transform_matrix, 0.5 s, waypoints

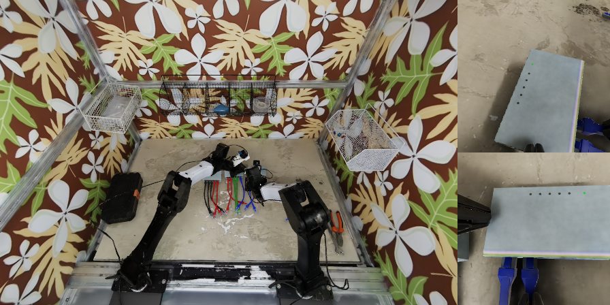R 445 -145 28, 68 -1 -74, -2 -100 -1, 5. L 512 -105 38, 14 -86 -49, -97 -21 9, 0. Camera -97 -48 886, 65 4 -76, 4 -100 -2
right matrix: 0.736 -0.020 0.676 0.445 -0.022 -1.000 -0.005 -0.145 0.676 -0.011 -0.737 0.028; gripper: 0.005
left matrix: 0.182 -0.973 0.141 0.512 -0.462 -0.211 -0.861 -0.105 0.868 0.092 -0.488 0.038; gripper: 0.000

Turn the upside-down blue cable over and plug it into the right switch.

right matrix: 0.760 -0.061 0.647 0.399 -0.046 -0.998 -0.039 -0.162 0.648 0.000 -0.761 0.024; gripper: 0.000
left matrix: 0.190 -0.973 0.130 0.509 -0.462 -0.206 -0.863 -0.104 0.867 0.104 -0.488 0.036
